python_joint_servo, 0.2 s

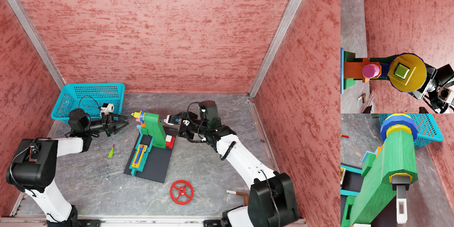R joints 18 81 60 -12 -35 -54, 354 -86 230, 47 75 -46, 83 -22 51, 49. L joints -2 103 48 54 71 -87, 386 126 202, 27 -96 -2, -3 -3 100, 39. Camera -123 -66 882, 63 -1 -78, 0 -100 1
right.servo_j([0.323, 1.417, 1.045, -0.201, -0.608, -0.948])
right.gripper.move(0.049)
left.servo_j([-0.039, 1.793, 0.833, 0.936, 1.247, -1.513])
left.gripper.move(0.039)

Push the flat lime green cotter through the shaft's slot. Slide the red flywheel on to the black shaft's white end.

right.servo_j([0.377, 1.338, 1.060, -0.410, -0.433, -0.807])
right.gripper.move(0.050)
left.servo_j([-0.030, 1.642, 0.742, 0.579, 1.107, -1.121])
left.gripper.move(0.040)
